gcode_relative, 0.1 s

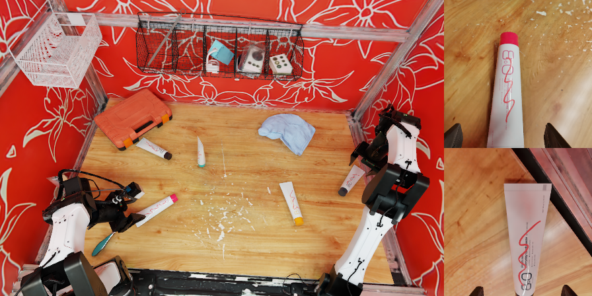R 410 -472 81, -5 6 -100, -64 -77 -2, 63. L 208 288 82, 40 -56 -73, -81 -59 0, 66. Camera -85 25 883, 56 1 -83, 5 -100 3

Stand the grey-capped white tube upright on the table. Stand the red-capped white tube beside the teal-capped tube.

T1 G91 G1 X0.5 Y-0.2 Z-0.2 A0.2 B-0.2 C0.2 S61.4
T2 G91 G1 X0.0 Y0.0 Z0.0 A0.0 B0.0 C0.0 S65.3
